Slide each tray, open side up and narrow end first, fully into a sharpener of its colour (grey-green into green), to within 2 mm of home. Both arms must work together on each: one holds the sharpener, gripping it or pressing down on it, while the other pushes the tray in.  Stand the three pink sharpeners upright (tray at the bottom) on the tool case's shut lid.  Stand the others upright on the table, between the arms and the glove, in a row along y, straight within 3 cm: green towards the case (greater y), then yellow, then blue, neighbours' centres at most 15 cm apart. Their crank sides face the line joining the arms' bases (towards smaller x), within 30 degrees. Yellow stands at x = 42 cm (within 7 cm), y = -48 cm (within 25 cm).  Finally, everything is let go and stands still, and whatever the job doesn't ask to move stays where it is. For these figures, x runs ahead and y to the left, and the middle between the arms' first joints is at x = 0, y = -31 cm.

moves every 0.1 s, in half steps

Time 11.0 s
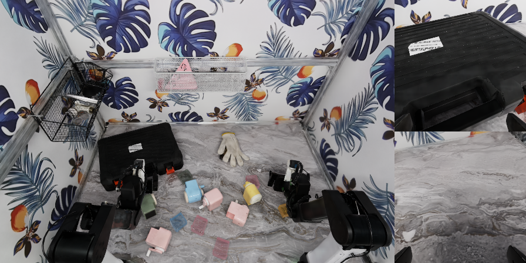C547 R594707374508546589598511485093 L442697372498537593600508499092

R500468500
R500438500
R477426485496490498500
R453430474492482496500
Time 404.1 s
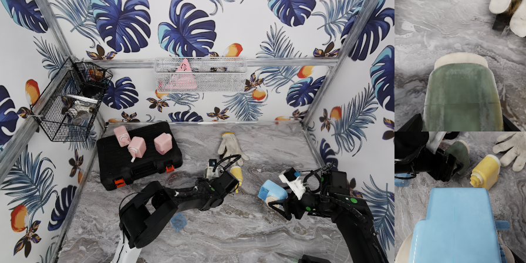C547 R568676330435562544568521570080 L514708366496569573600505500077

L510466508504500494510
L512458511508498492500
L512426491508498490500
L513396471510498490500
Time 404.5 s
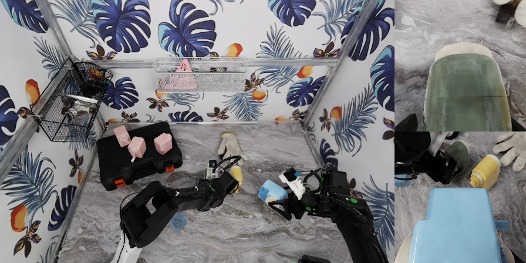C547 R568676330435562544568521570080 L513709364495571571600508500082

L496388452510508490500
L481380445513516487500
L466396454513516487500
L458428458511524488500
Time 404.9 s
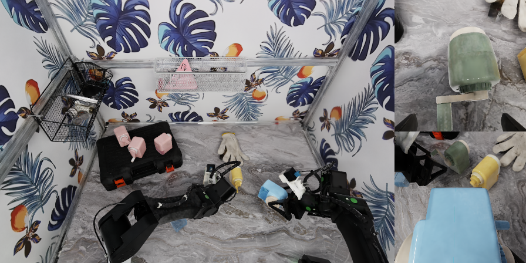C547 R568676330435562544568521570080 L510700354501571571599506492082

L458454460508532490500
L462462462508534490500
L467454468511536486500
L473448471513540483500
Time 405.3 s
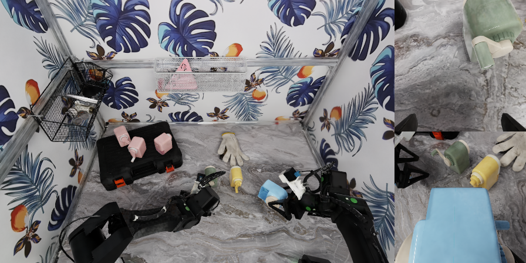C547 R568676330435562544568521570080 L499703344511574566597508476082

L475450473513538483500
L473452471513540485500
L474456467513542485500
L475458469513540485500
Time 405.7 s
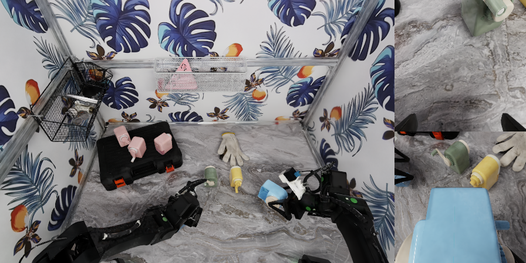C547 R568676330435562544568521570080 L490704336524575561591505459082

L474462465513540485500
L472464463513544487500
L474466465513542489500
L470470461511544488500
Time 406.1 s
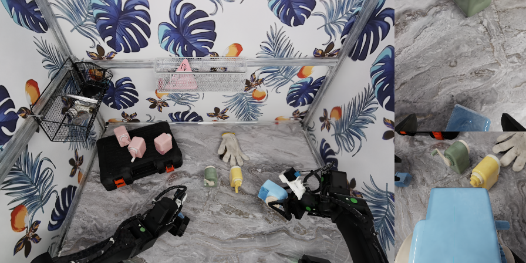C547 R568676330435562544568521570080 L482704330537574556583501444082

L470476457510544492500
L468484452508544494500
L486482465508536494500
L491482470508532494500
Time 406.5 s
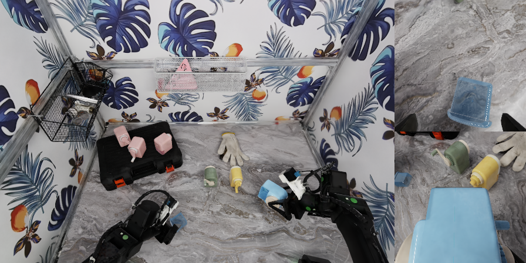C547 R568676330435562544568521570080 L475704324546574550574499433082

L493482472508530494500
L489480475510526494500
L491478480510524494500
L497480482510522494500
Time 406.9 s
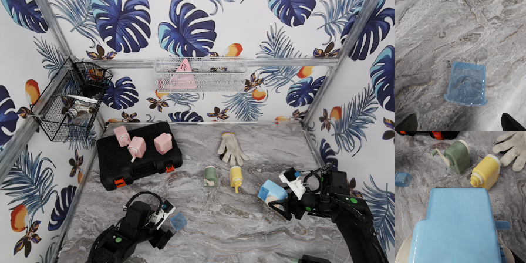C547 R568676330435562544568521570080 L472705320550574544568498426082

L497482484510520494500
L499480486512518495500
L496478490512516495500
L496478492512516495500
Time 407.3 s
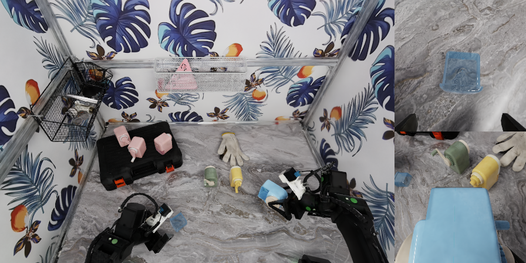C547 R568676330435562544568521570080 L470706317553575540563497423082

L500478496512514495500
L506476498514512495500
L510474502514510495500
L508474506516506493500
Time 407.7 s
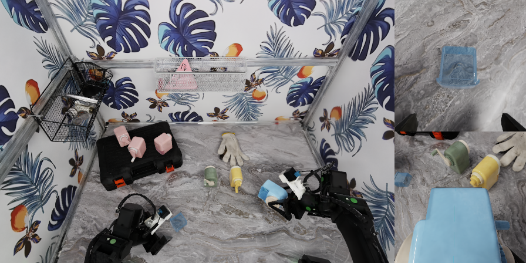C547 R568676330435562544568521570080 L469706316554575538561496421082

L508474508514506493500
L508472510514504493500
L506476510512502495500
L506482508510502496500
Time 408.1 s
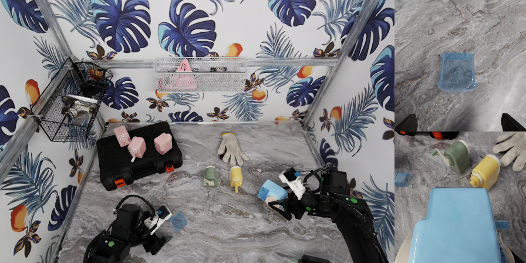C547 R568676330435562544568521570080 L470704316557572540559499419082

L504486506506500498500
L502492506
L502492506
L502492506
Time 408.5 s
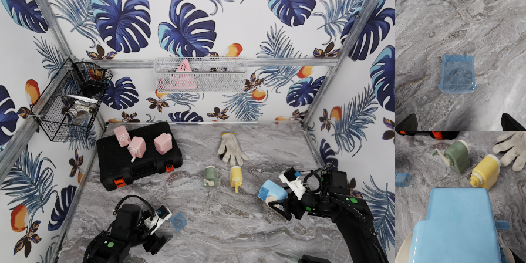C547 R568676330435562544568521570080 L470703316557571541559499419082

L502494506
L502494504
L500494504
L500496504
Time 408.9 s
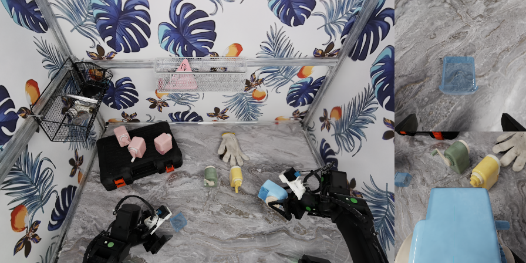C547 R568676330435562544568521570080 L470703317557571542559500419082

L500496504
hold
hold
hold
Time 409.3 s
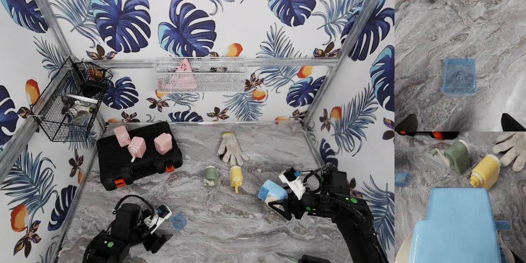C547 R568676330435562544568521570080 L470702317557570542559500419082

hold
L512522509
L521538517
L523542517
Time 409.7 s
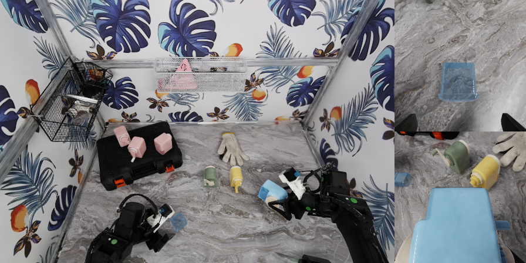C547 R568676330435562544568521570080 L473705318557571540558500418082

L517544517
L515532521504496500500
L515528521506496498500
L513526517506496498500
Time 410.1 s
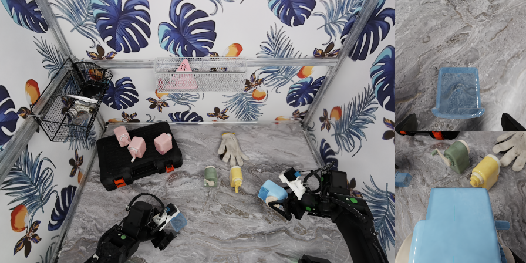C547 R568676330435562544568521570080 L476710321557572540558499419082

L510524510
L506522508
L506520508
L504524504
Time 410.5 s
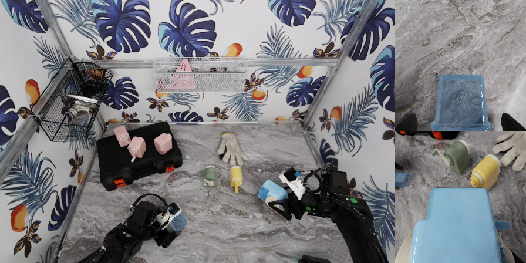C547 R568676330435562544568521570080 L478712323557571541559500419082

L504524500
L500520498
L498516494
L494514492
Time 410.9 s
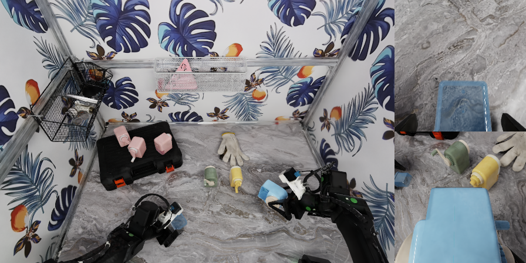C547 R568676330435562544568521570080 L479713324557570543559501419082

L492516490
L491518488
L491518486
L493516488
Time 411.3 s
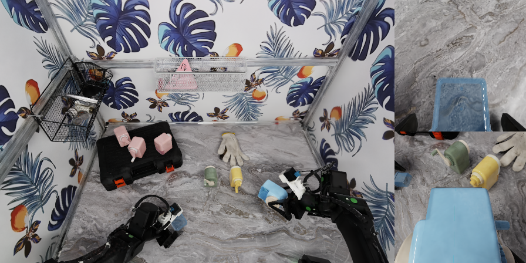C547 R568676330435562544568521570080 L479714323557571542559501419082

L496508492
L498504498
hold
hold
hold
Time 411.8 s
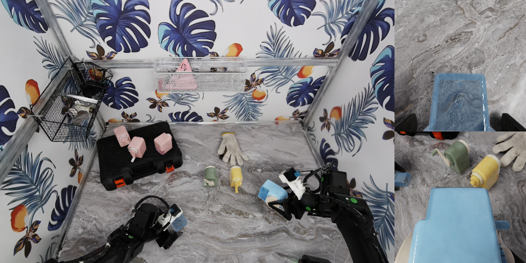C547 R568676330435562544568521570080 L478715323556571542559500419082

L500500498500502500460
L500500500500502500460
L500500498500502500460
L500500498498502500460
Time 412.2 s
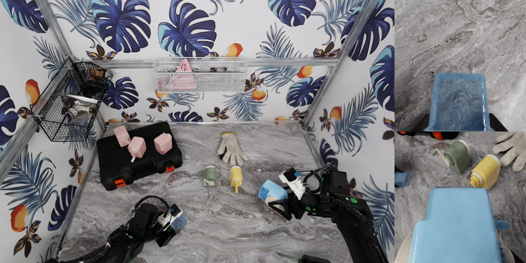C547 R568676330435562544568521570080 L478715323556571542559500419054

L500500498500502500460
L500500498500502500460
hold
hold
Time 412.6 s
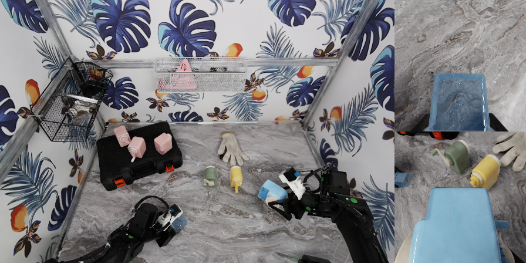C547 R568676330435562544568521570080 L478715323557571542559501419054

hold
hold
R480500505 L500470500
R457500510 L500440500
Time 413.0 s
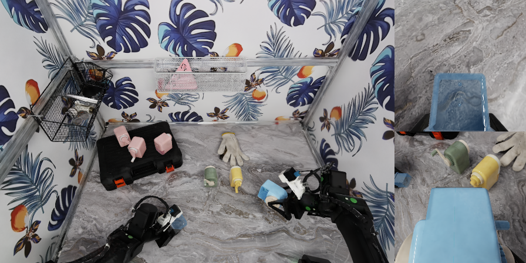C547 R566676330435563543567522570080 L478714322557571541558500419054

R455500512 L502432502
R445502517500506500490 L512430505488496493490
R439502527500510500490 L516446495473494489490
R443502527502510498490 L514460491471494489490
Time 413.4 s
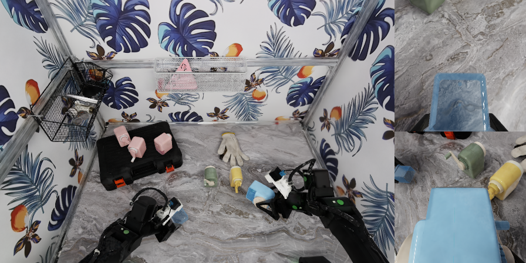C547 R555676330433564538564523574080 L480703323559570540559496419054

R442500535504514500490 L520462493467492482490
R438500543504518500490 L524468495463492478490
R442500541506516500490 L524472497467492478490
R438498541506516500490 L530466501469490476490
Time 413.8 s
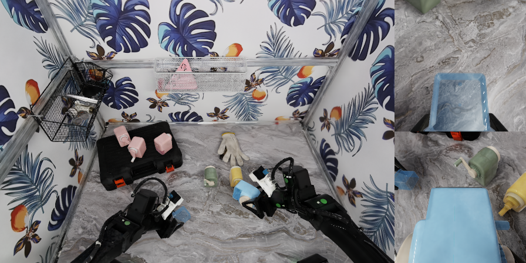C547 R544678332434565537564523573080 L483700323564571530561479423054

R436492547508516502490 L534460500467490474490
R440490543510514502490 L532462504471492477490
R460480540512514505490 L536456504467490472490
R482466539516514507490 L538454504463490470490
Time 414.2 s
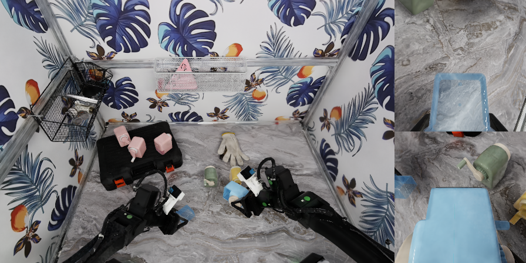C547 R537681333436568536566524571080 L486697323569568524560464429054

R492462536518512507490 L542450504458488466490
R493466530516508507490 L544446506456488466490
R493470526514506505490 L544446504456488464490
R491470524514506505490 L546442506456488464490
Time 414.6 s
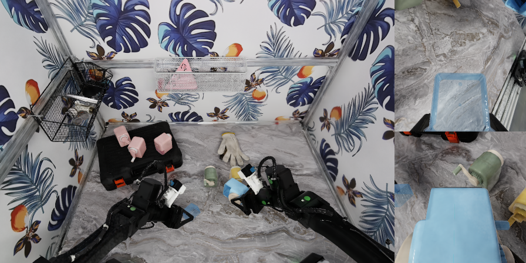C547 R537680335437566540568523569080 L492692323578561513557438446054

R491472520512504505490 L546440506456488462490
R493482514510502504490 L548438510458488462490
R498492508 L548436510458488462490
L549434512458488462490
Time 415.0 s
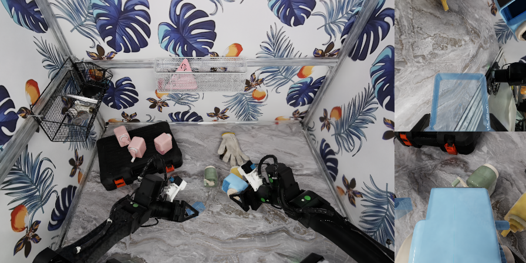C547 R536676338436563544569521570080 L497687323586550506549420466054

L551432512458490462490
R502504496 L551432512460490462490
R502504496 L552430510460490460490
R502504496 L550432510460490460490
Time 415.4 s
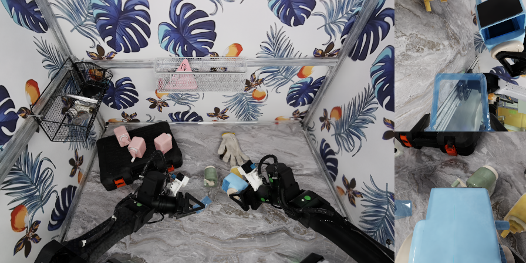C547 R536676338436562545569521570080 L503680325593536503536408487054

R502504496 L536450506469494470490
R502504496 L532458504469494474490
R502504496 L530460503473494477490
R502504496 L530462501473494477490
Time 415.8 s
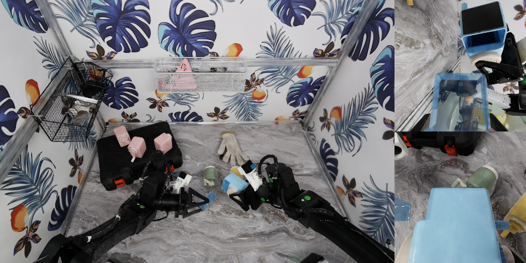C547 R536676338436562545569521570080 L507676326596527502527404501054

R502504496 L522470501481496481490
R502504496 L520472503485496483490
R502504496 L520472503487496483490
R502506496 L522474501485498485490
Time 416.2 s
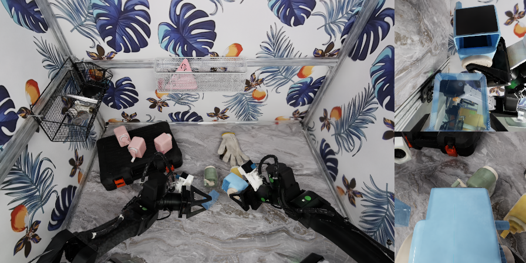C547 R536676338436562545569521570080 L509674326598520502519403512054

R500506496 L520474501485496485490
R500506496 L520474503485496485490
R500504498 L516478505489496487490
L512484507492496490490
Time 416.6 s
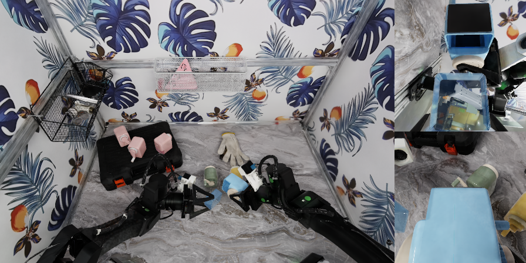C547 R536676338436563545569521570080 L512671325599514501514403520054

L508488506496496494490
L506490504500496496490
L506492502
L506494502
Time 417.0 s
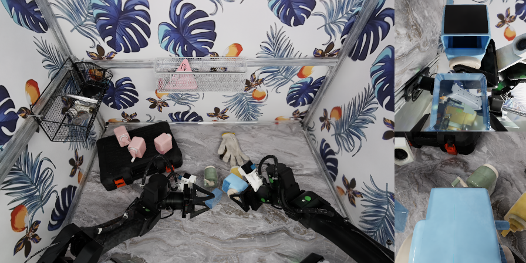C547 R536676338436563544569521570080 L512671326599512502512403522054

L504494502
L502496502
hold
hold
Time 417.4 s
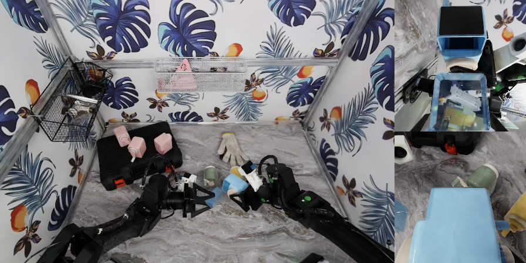C547 R536676338436563544569521570080 L513670326599512503511403521054

hold
hold
L501506516504508492490
L503510530507514486490
L502510536509520484490
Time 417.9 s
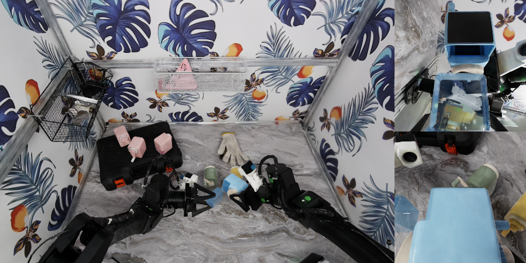C547 R536676337436563544569521570080 L513674328599510500510403523054

L501492530511518484490
L507466520519514483490
L511464515519512487490
L513476517512508491490
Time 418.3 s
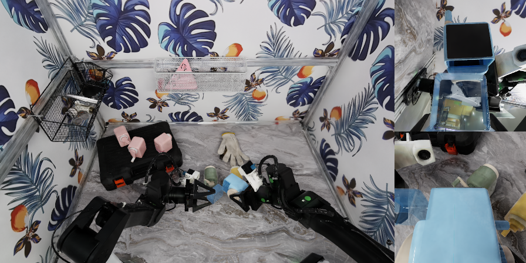C547 R536676337436563544569521570080 L514674332600505496506402519054

L511486517508506494490
L514490511504504496490
L514490505
L514488503
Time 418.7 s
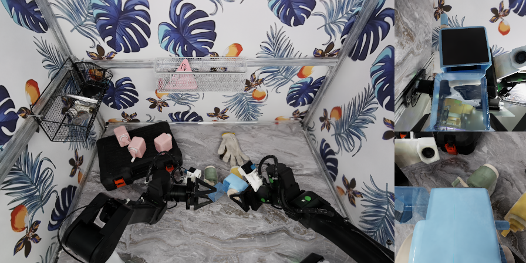C547 R536676337436563544569521570080 L515674333600504495504402517054

L514490503
L512490505
L508492506
L506492510
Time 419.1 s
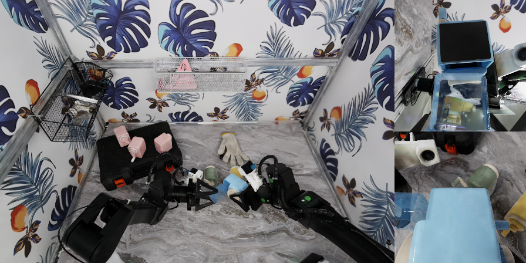C547 R536677337436563544569521570080 L516674332600503493504402517054

L506492510
L506492510
L506492510
L504494508
L502496506
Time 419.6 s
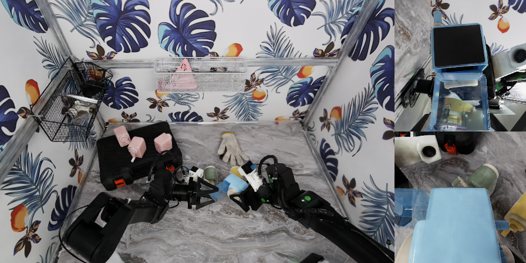C547 R536677338436563544569521570080 L517673333600503493504401516054

hold
hold
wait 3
L506502498
L512502497
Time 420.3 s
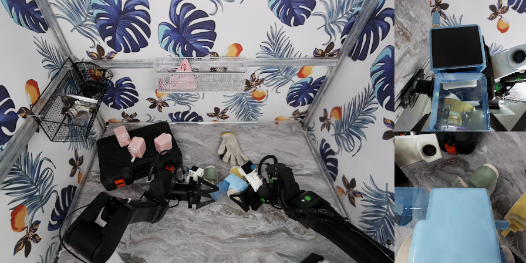C547 R536677338436563544569521570080 L517672333600503493504401516054

L514502495
L514502493
L510500494
L508500492
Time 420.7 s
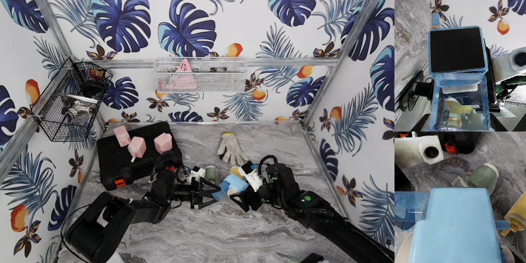C547 R536677337436563544569521570080 L519673333600503495504401516054

L508500490
L506500490
L506502490
L506502492
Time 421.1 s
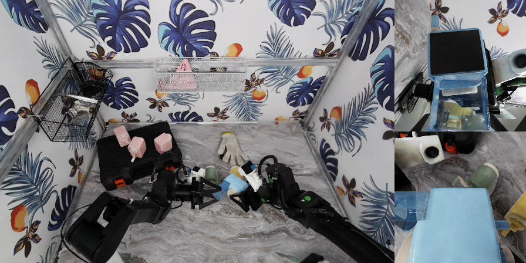C547 R536677337436563544569521570080 L519673333600503496503401516054

L508502492
L508504494
L508506494
L508506494
